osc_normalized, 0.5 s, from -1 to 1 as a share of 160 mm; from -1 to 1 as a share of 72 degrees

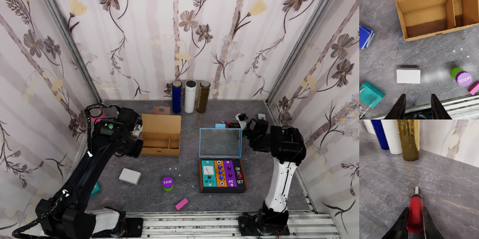R 518 -267 31, 73 61 -31, 64 -76 -1, 20. L 250 238 211, 24 -6 -97, -26 -96 0, 35. Camera -116 62 882, 62 -2 -78, -1 -100 1

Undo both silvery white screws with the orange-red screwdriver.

[0.010, 0.001, 0.043, -0.001, -0.017, 0.003, 0.32, 0.000, 0.000, 0.000, 0.000, 0.000, 0.000, 0.30]
